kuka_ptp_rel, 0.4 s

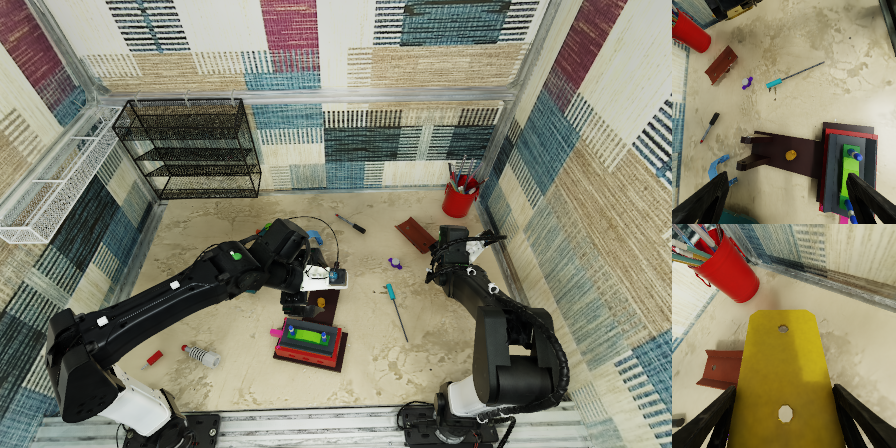R joints -4 84 44 -3 21 48, 381 -392 114, 64 -40 -65, -73 -57 -36, 80. L joints -50 90 81 -46 10 49, 243 -30 218, 22 -56 -80, -94 10 -33, 93. Camera -122 -65 881, 63 0 -77, -3 -100 -2

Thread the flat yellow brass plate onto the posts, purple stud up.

R: PTP_REL {A1 2.36, A2 -1.10, A3 6.01, A4 -6.41, A5 -4.60, A6 5.43}
R: GRIP(39.0)
L: PTP_REL {A1 2.24, A2 -0.49, A3 -2.98, A4 9.53, A5 4.65, A6 0.27}
L: GRIP(92.7)
